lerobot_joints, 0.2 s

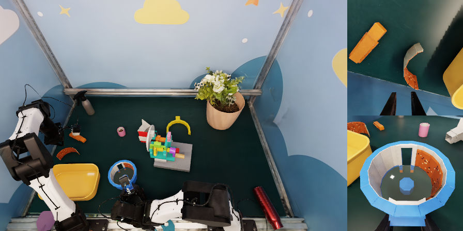R joints 87 113 58 10 47 36, 151 132 58, 75 43 -50, 50 -87 0, 38. L joints 27 117 102 -73 0 97, 358 487 106, 2 2 -100, -94 -33 -3, 22. Camera -117 -63 898, 63 0 -77, 0 -100 0
{"right_j1.pos": 86.9, "right_j2.pos": 113.1, "right_j3.pos": 57.9, "right_j4.pos": 9.7, "right_j5.pos": 46.6, "right_j6.pos": 36.5, "right_grip.pos": 39, "left_j1.pos": 26.8, "left_j2.pos": 117.3, "left_j3.pos": 102.0, "left_j4.pos": -73.1, "left_j5.pos": 0.3, "left_j6.pos": 96.9, "left_grip.pos": 22}

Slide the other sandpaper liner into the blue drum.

{"right_j1.pos": 86.9, "right_j2.pos": 113.1, "right_j3.pos": 57.9, "right_j4.pos": 9.7, "right_j5.pos": 46.6, "right_j6.pos": 36.5, "right_grip.pos": 0, "left_j1.pos": 27.2, "left_j2.pos": 119.3, "left_j3.pos": 102.1, "left_j4.pos": -72.6, "left_j5.pos": 0.7, "left_j6.pos": 96.2, "left_grip.pos": 23}
